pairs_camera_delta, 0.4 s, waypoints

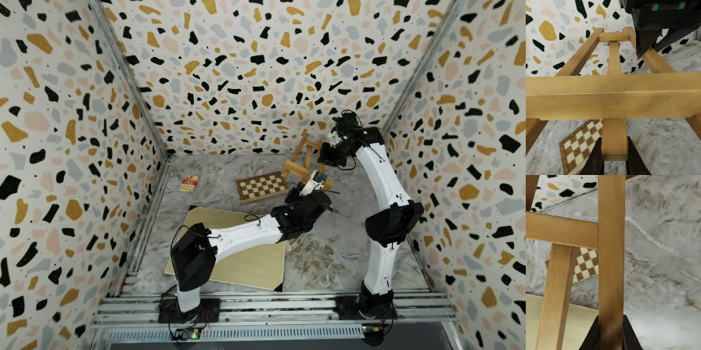R 232 -55 858, -30 22 93, 93 31 22, 18. L 140 39 771, 14 -54 83, 89 43 13, 18. Camera 888, 2 -63 -77

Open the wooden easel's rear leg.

R: position x=-1 y=+0 z=+1 rotation rx=-0.1 ry=+0.0 rz=-0.1 grip=-13 | L: position x=-3 y=+6 z=+12 rotation rx=+2.1 ry=+2.0 rz=+0.1 grip=-14
